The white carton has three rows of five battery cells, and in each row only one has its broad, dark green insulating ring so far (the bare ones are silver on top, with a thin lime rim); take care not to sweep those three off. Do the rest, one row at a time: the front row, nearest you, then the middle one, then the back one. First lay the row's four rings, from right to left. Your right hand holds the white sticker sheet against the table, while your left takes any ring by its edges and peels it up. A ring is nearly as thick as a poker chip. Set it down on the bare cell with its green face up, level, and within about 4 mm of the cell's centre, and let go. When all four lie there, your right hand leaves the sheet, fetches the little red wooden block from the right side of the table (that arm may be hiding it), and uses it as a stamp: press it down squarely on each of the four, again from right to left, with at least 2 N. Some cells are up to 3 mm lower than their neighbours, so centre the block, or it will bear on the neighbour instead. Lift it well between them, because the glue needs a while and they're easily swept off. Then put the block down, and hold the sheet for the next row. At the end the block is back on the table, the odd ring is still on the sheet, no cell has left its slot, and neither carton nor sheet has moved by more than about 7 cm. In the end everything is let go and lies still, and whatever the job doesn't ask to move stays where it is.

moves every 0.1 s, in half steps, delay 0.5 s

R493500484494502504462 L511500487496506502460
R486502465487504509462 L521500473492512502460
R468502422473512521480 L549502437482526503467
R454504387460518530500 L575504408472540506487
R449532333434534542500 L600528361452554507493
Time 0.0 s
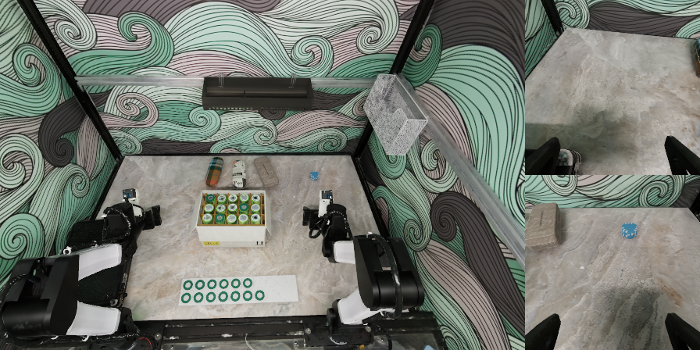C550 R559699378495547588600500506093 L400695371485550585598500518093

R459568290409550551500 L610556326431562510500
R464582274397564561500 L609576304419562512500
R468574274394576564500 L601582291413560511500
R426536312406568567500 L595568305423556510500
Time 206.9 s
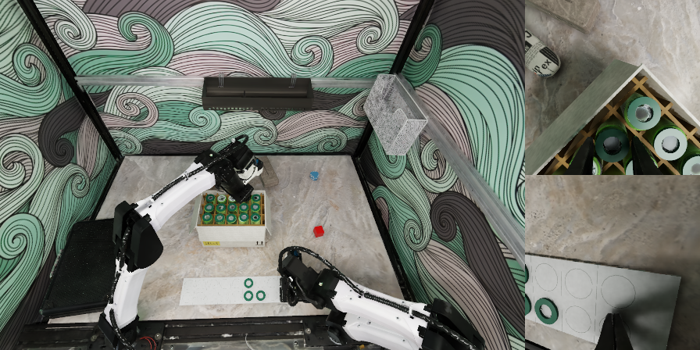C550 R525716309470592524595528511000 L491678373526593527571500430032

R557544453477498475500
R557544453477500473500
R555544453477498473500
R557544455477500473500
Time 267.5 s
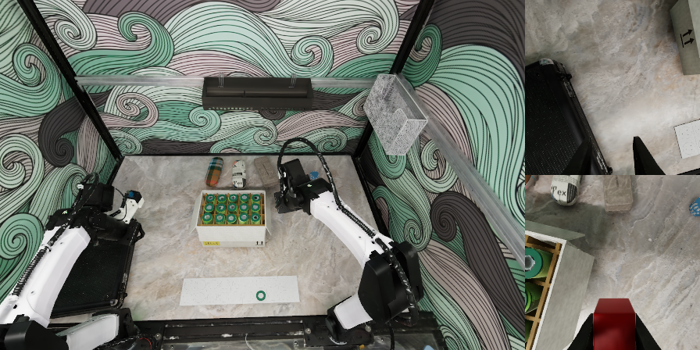C550 R528678367488586549597498526029 L409680338509593535597500476034

R542558492506498502490
R515558487498494506490
R494546494494492506490
R488532501494492508490
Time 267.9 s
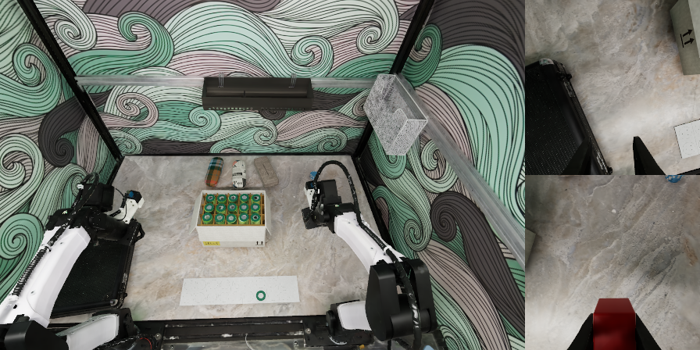C550 R552694363492586550597495523029 L409680338509593535597500476034

R487518509496494506490
R487514511498494506490
R489510511498494506490
R489506513498494506490
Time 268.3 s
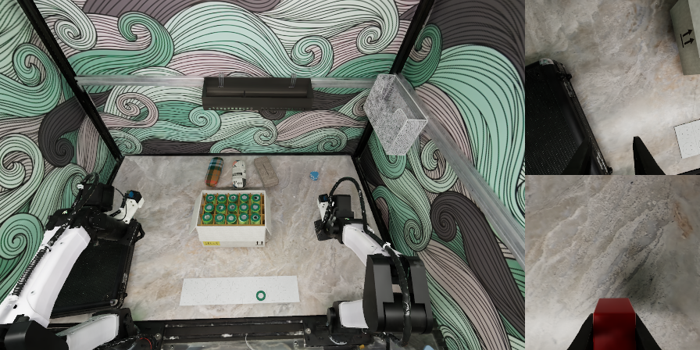C550 R562707359496588547598494520029 L409680338509593535597500476034

R489500513500494506490
R489496515502494506490
R489496511502494506490
R490496507500494506490
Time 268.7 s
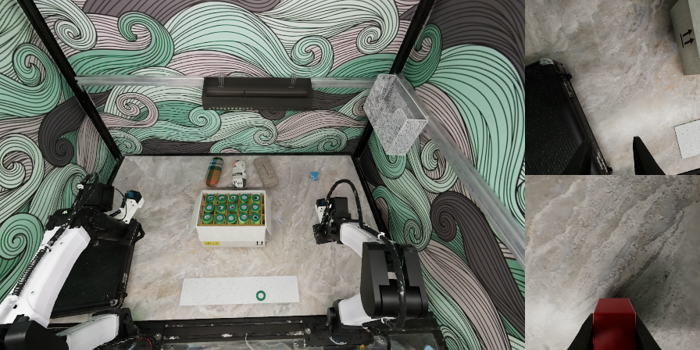C550 R562713358495591542598496521029 L409680338509593535597500476034

R490496505500496506490
R490496503500496506490
R490496503500496506490
R490496503500496506490
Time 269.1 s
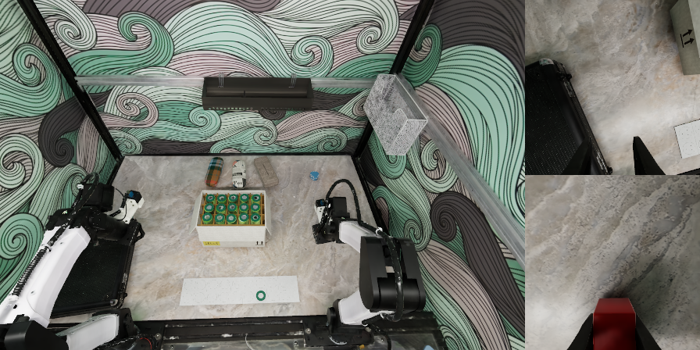C550 R562715359495591541598496521029 L409680338509593535597500476034

R492496504500496506490
R494496502
R496496502
R498496502
R500496502
R500496504
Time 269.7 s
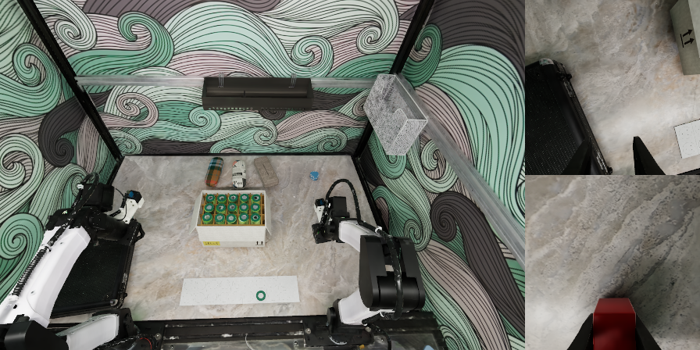C550 R561715359493591541598497522029 L409680338509593535597500476034

R502496504
R502496504
hold
hold
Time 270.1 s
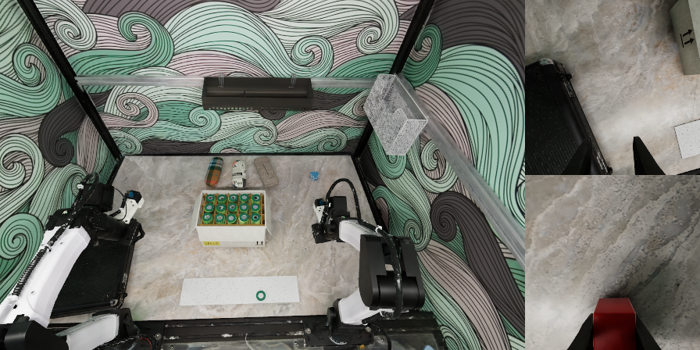C550 R561715359491591540597499523029 L409680338509593535597500476034

hold
R500500500500500500527
R500500500500500500527
R500500500500500500518
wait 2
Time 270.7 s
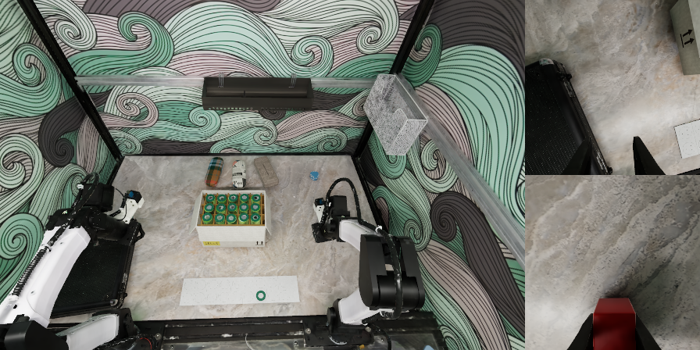C550 R561714360491591540597499523029 L409680338509593535597500476034

hold
R500484500
R500468500
R500430492
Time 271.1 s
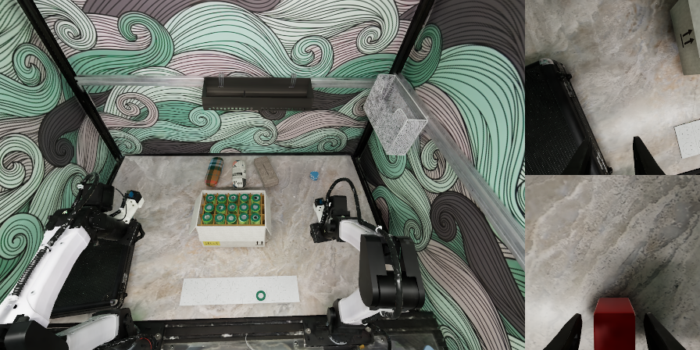C550 R561714360491591540597499523054 L409680338509593535597500476034

R499398482
R500394462
R499410440492500500500
R499450436488500499500
R499474446486500499500
R500492464490500499500
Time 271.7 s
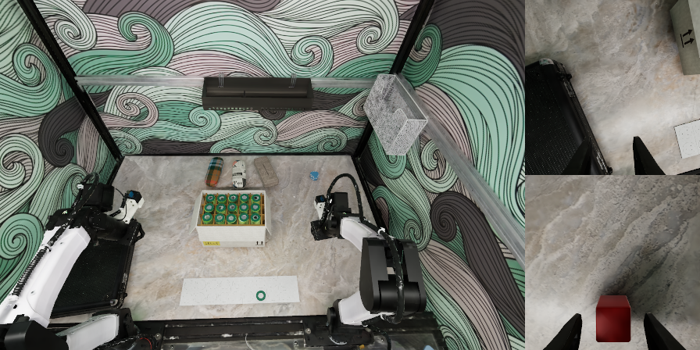C550 R561708360491591541597499523054 L409680338509593535597500476034

R501496478492500500500
R501496488
R500494494
R500496496
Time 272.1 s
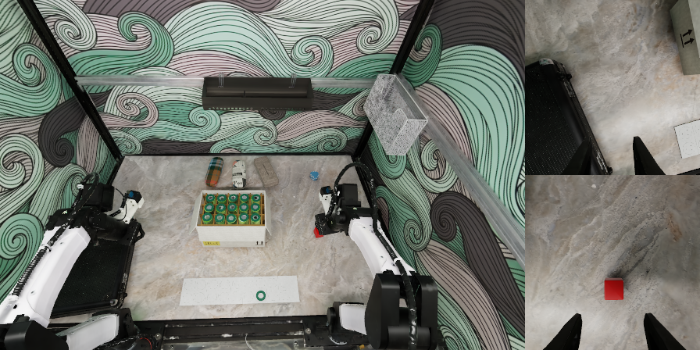C550 R561692356491589544597498523054 L409680338509593535597500476034

R500496496
R500496498
R500496498
hold
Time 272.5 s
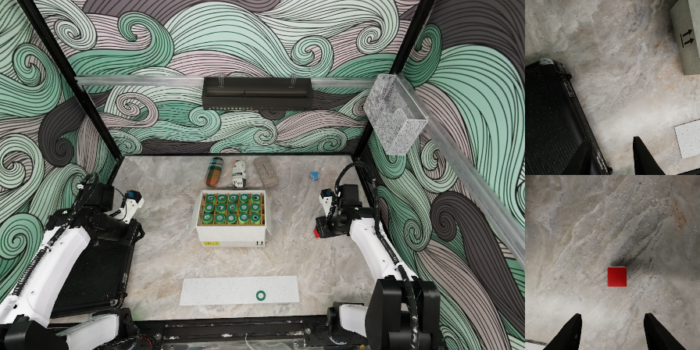C550 R561692353491591540597499523054 L409680338509593535597500476034

hold
hold
hold
hold
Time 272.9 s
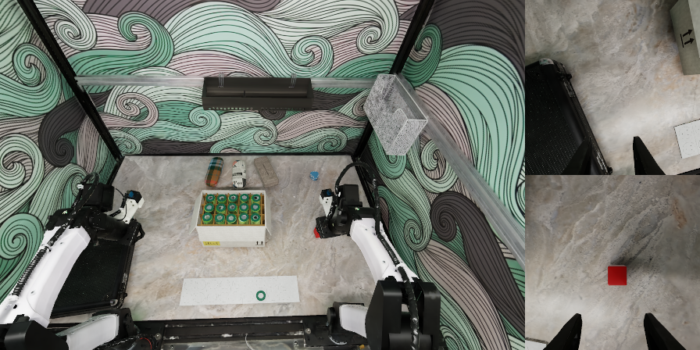C550 R561692353491591540597499523054 L409680338509593535597500476034

hold
hold
hold
hold
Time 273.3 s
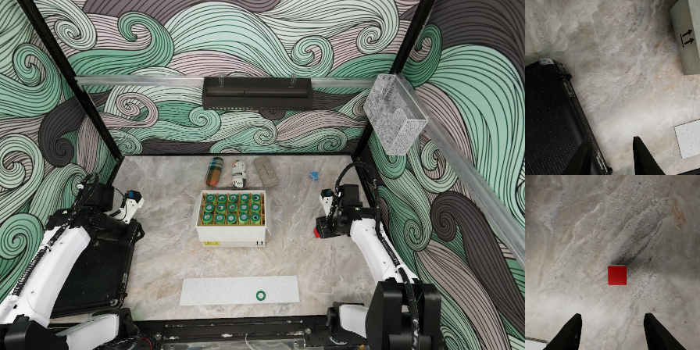C550 R561692352491591540597499523054 L409680338509593535597500476034

hold
hold
hold
hold
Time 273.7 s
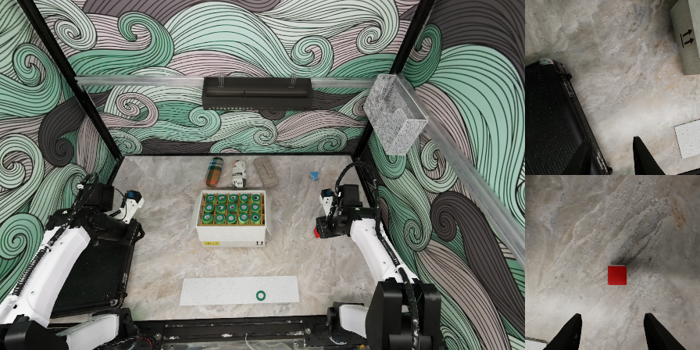C550 R561692352491591540597499523054 L409680338509593535597500476034

hold
hold
hold
hold
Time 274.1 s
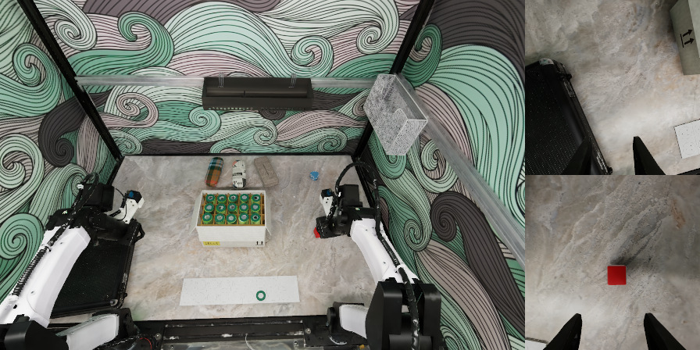C550 R561692352491591540597499523054 L409680338509593535597500476034

done
